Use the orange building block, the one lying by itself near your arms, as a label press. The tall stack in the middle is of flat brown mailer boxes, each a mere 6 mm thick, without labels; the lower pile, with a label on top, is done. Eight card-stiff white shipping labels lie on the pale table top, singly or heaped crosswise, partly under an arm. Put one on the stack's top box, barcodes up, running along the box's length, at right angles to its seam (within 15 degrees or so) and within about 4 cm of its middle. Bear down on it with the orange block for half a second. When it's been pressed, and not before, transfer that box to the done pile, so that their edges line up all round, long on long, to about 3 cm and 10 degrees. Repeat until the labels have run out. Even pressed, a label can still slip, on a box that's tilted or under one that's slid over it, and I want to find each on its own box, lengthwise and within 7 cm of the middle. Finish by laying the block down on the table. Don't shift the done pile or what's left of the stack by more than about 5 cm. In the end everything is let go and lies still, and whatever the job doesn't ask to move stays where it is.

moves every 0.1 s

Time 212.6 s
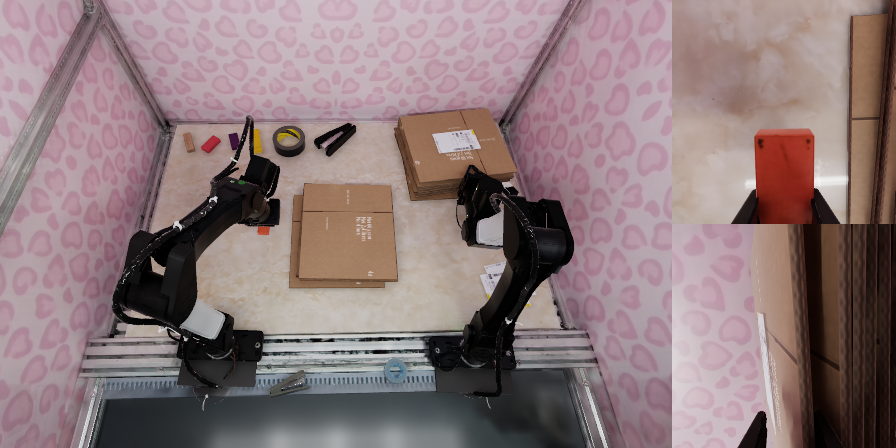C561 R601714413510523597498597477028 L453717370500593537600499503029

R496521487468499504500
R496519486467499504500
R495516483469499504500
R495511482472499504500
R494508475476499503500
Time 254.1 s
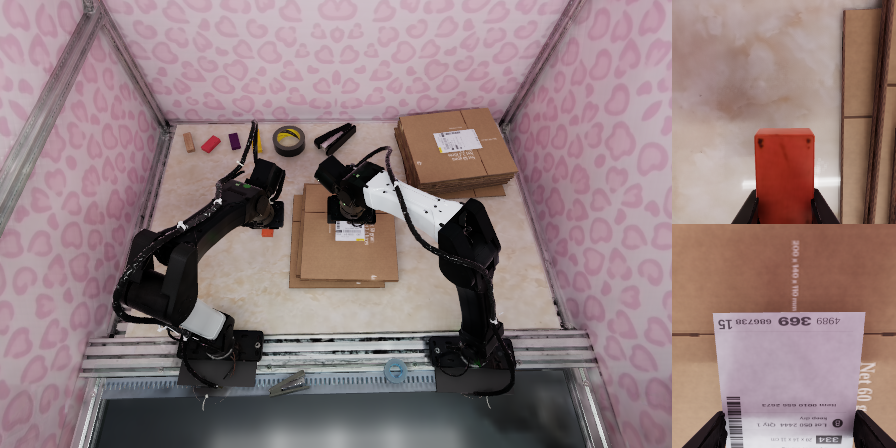C561 R514713375497597523600503502074 L456719369500593537600498504029

R501502499
R501503499
R500502499
R500502499
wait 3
R497506501501500502490
R495512503502500503490
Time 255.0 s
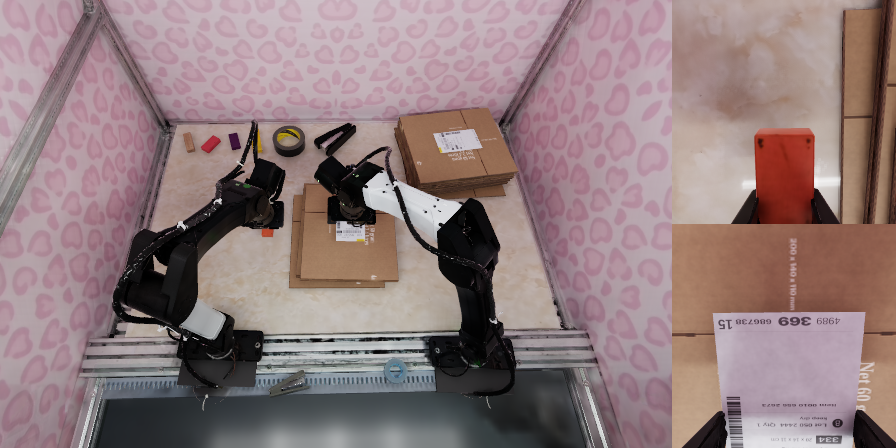C561 R514714375497597522600502502074 L456719369500593537600498504029

R496522501
R497528500
R499525499500500501490
R500520498500500500490
R500512499
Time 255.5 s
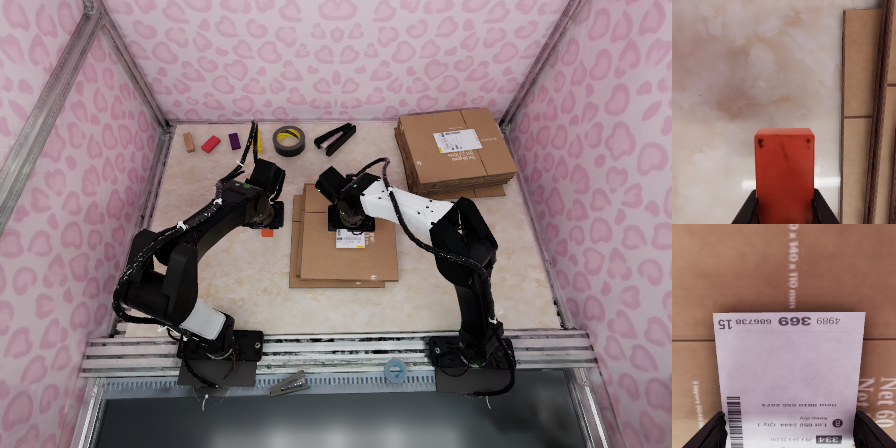C561 R514723374498598522600502502074 L456719369500593537600498504029

R500506499
R501504499499500500521
R502503498499500499521
R503497497498500499515
R503491497
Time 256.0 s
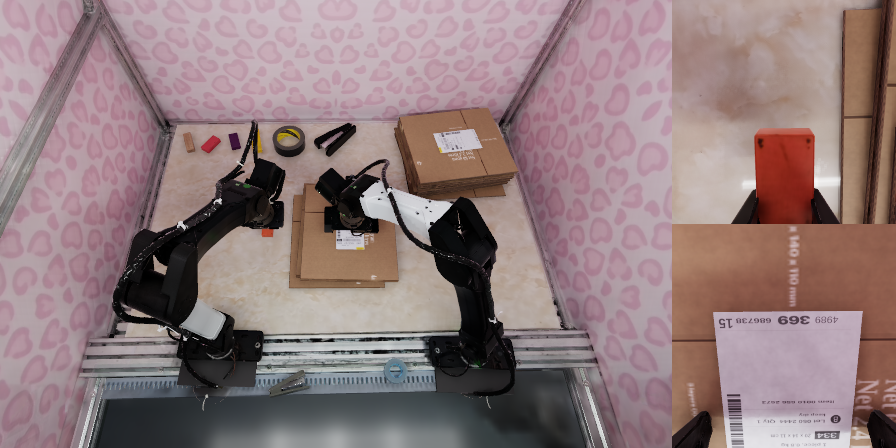C561 R515723373498598521600502502094 L456719369500593537600498504029

R499484495498499502500
R494480494499499504500
R494473490495498515490 L499500500
R495465488493497525490 L499500500500498500490
R510460492490498540472 L507500500500496500490
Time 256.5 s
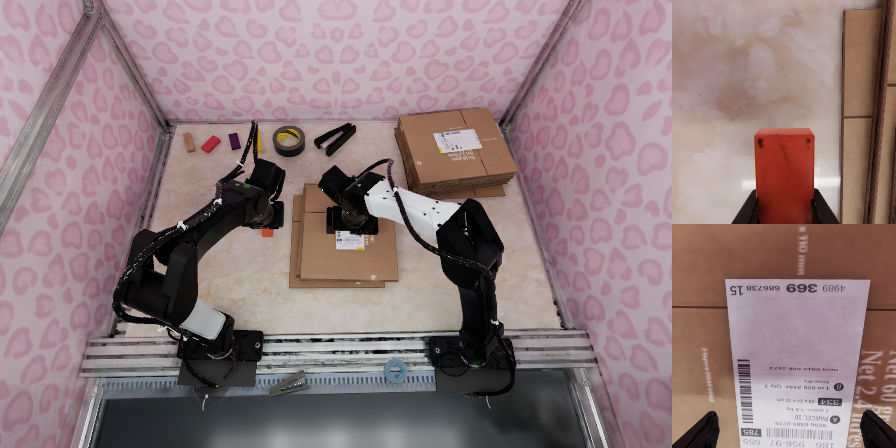C561 R515719369488598514599512503079 L456719369500593537600498505029

R523459499489499550477 L516501500500494500490
R536465506493499555471 L539501499499494501490
R537469507499497557482 L559501499500494501490
R537474501509494557482 L573501498500495501490
R539473499517494557491 L574502496499495501490
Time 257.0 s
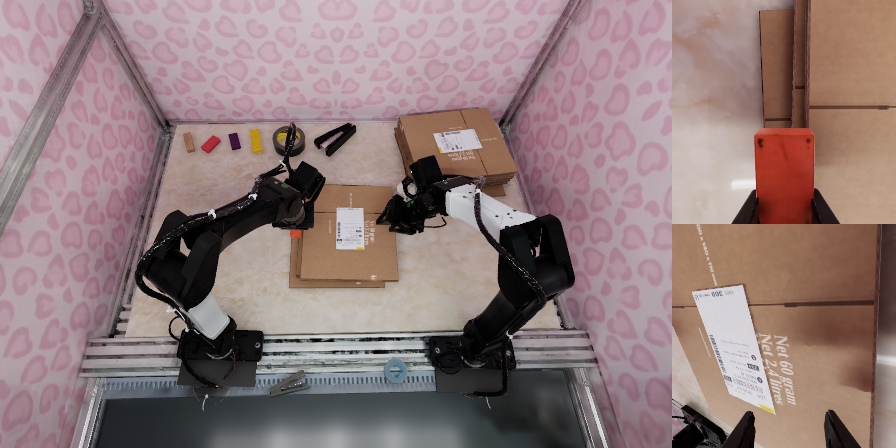C561 R536717370442581507580558486042 L474720369500593537600498504029

R538475499523496553490 L573502497499495502490
R536476503526498549494 L572502498500495502490
R521484506526497541500 L560506499500496501490
R510493507524497535500 L547511499500497501490
R498502505518496527500 L524520496498498504490
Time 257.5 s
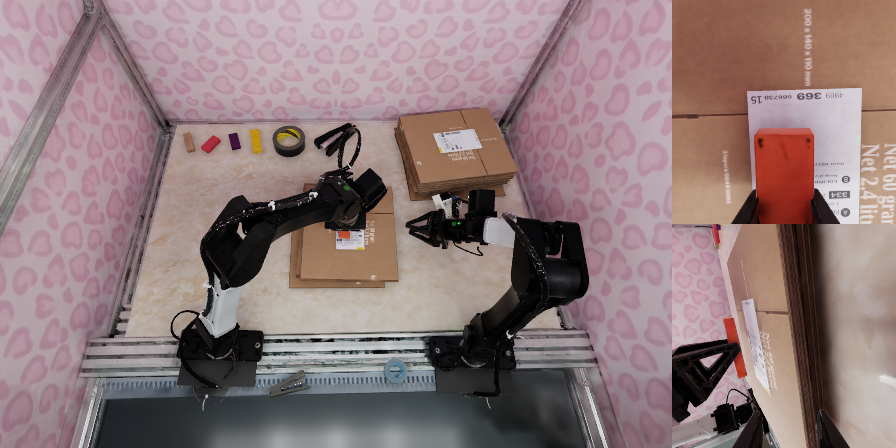C561 R552722370410537523536593489032 L508722370503592538600496502029

R493505502513497522500 L509526495496498506490
R490498504511498515500 L493537487492499510490
R489494505508499510500 L484544481489500512490
R488490504507498507500 L480547479488500513490
R486490501506497505500 L478553477486500515490
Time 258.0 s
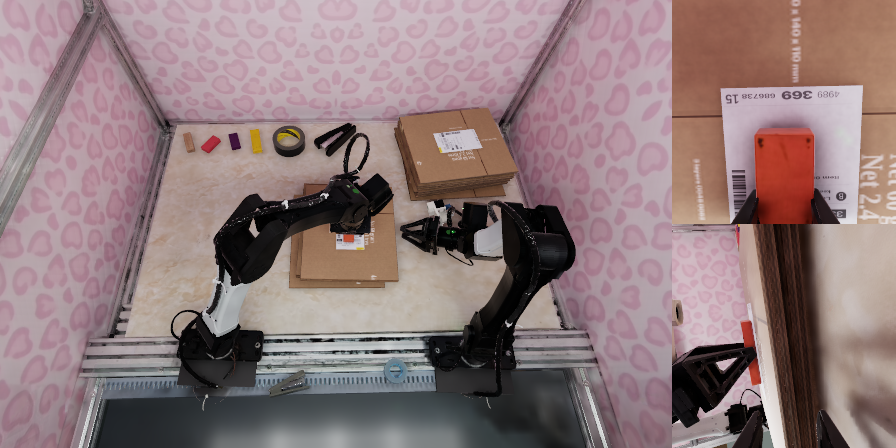C561 R549727371406525525523597491032 L510727369500593536600499503029

R487493497504497504500 L478553478487500514490
R490495495503497503500 L478552478487500514490
R495496496503497502500 L478552477487500513490
R498496496503498502500 L478552477487500513490
R499496496503498502500 L478552477487500514490
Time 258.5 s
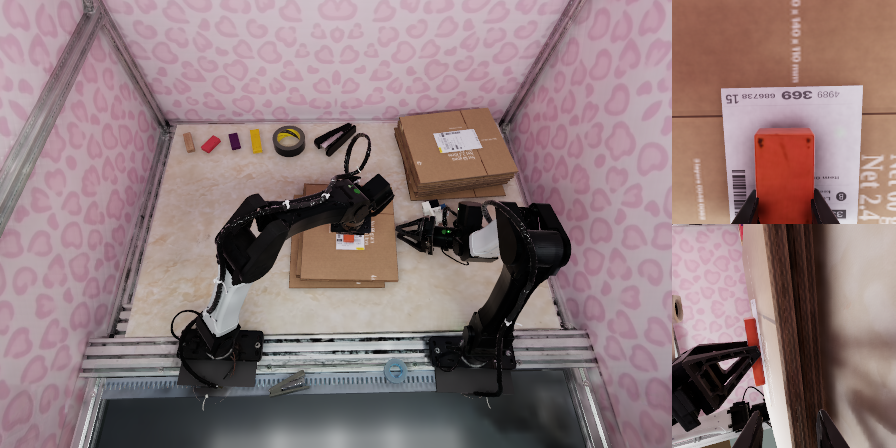C561 R546727371406523524522597491032 L510727369499593536600500503029

R499496496503498502500 L477551477487500514490
R499496496503498502500 L488517490495499507490
R499496496504498502500 L498484502503499500490
R499496496503498502500 L499480501502500500490
R499496497502498502500 L499477501501501500490
R499496498 L485475508502503499490
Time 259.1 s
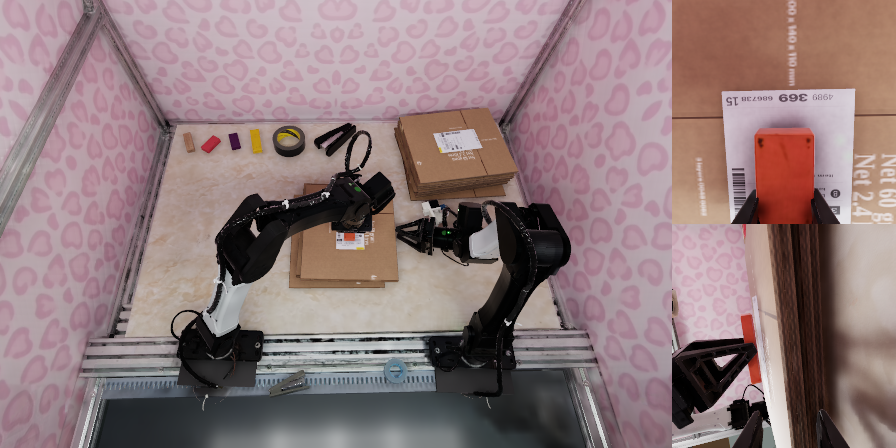C561 R546726370405522523521598494032 L511724370500593537600499502029

R500497499 L471476514502505498490
L447481521501505499490
L433489525501505499490
L427495525500505500490
L429499524500505499490
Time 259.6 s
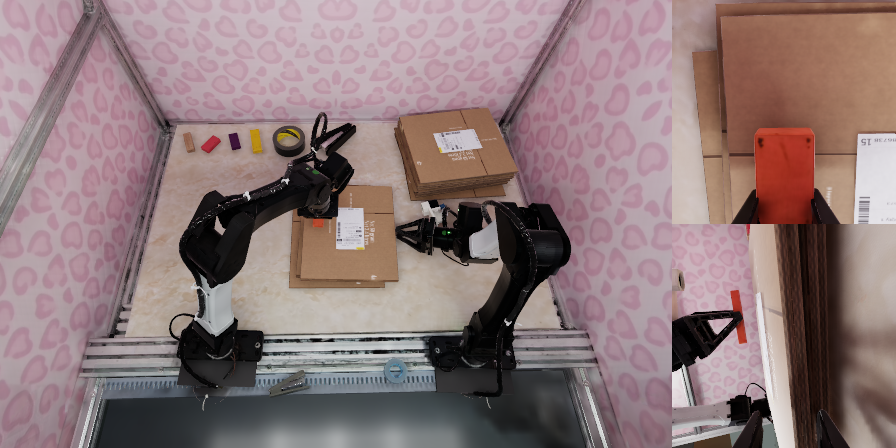C561 R546726370405521522520598494032 L486721379499593536600500504029

L445501521501504498490
L459503517502502498490
L483508508502502498490
L498513502501502498490
L505513497
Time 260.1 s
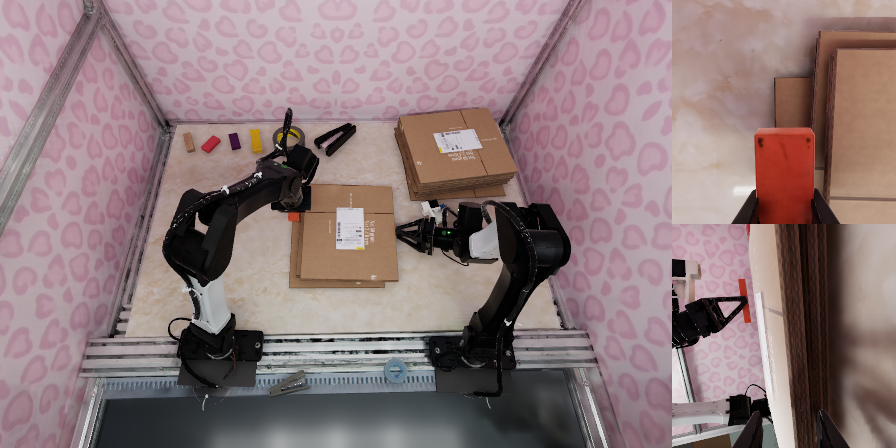C561 R546726370405521522520598494032 L472724384498593536600500506029

L505513495499502499490
L504511495
L503508495
L503508495
L502508494
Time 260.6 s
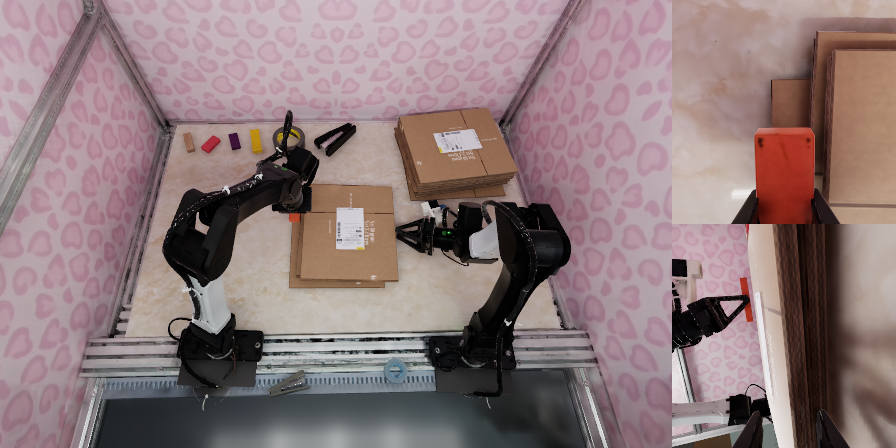C561 R545726370405521522520598494032 L472725384499593538600499505029

L502508494497502500490
L502508494497502500490
L502507495
L501505496
L501502498
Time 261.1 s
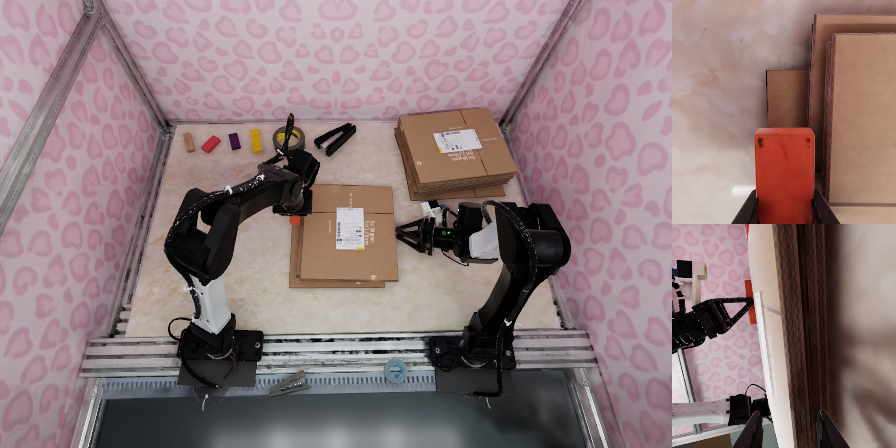C561 R545726370405521522520598494032 L473727383500594535600499504029

hold
hold
hold
R500500500501500500490 L503501498500499500490
R500500500501500500490 L506502495501498500490
R500500500501500499495 L512502491
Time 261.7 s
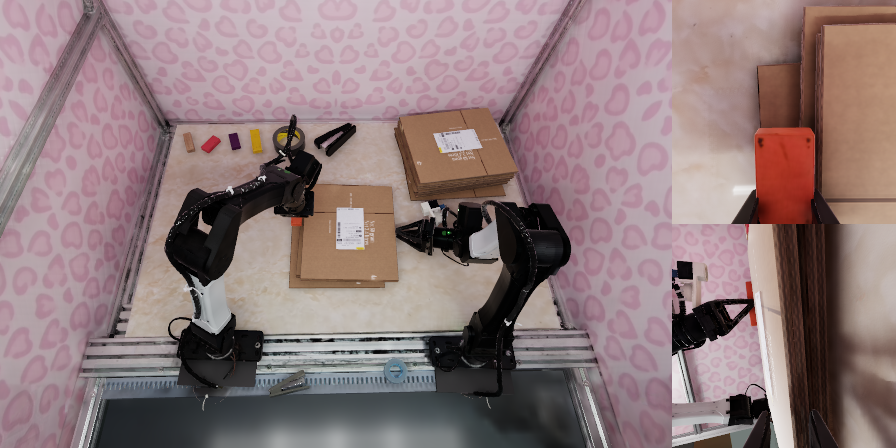C561 R545726370405521522520598494023 L474728381500594535600499503029

L514502488500496500490
L517499488501496500490
L518499487501496500490
L517499487500497500490
L514499489
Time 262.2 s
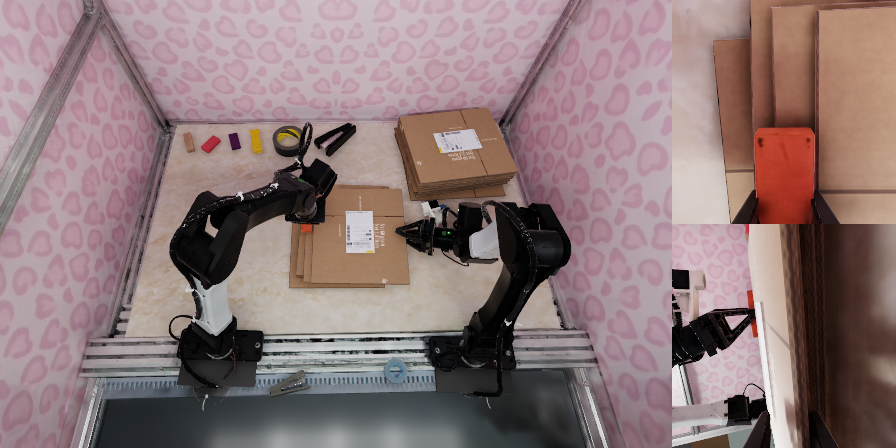C561 R546726370405521522521598495023 L481728377500593536600499502029

L508500492499498500490
L505500493498499500490
L499494495
L493488496498499499490
L493488497
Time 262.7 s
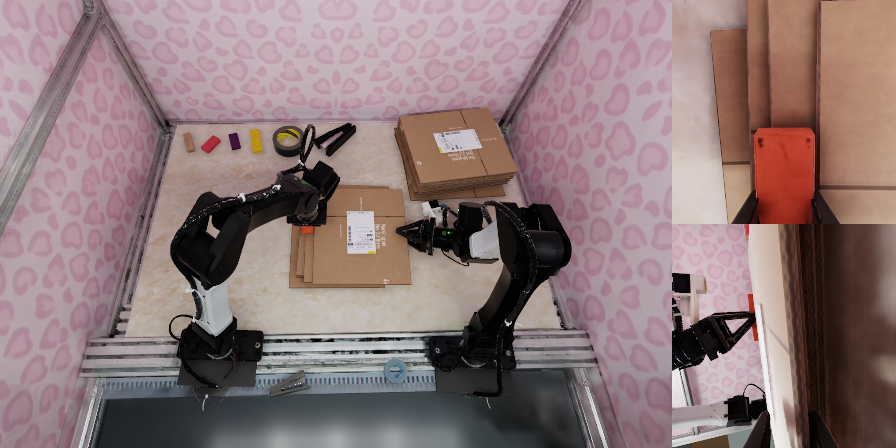C561 R546726370405522522521598495023 L482728376498594535600501503029

L495487498
L497487500
L497486501
L497486501
L498486501
L498487502
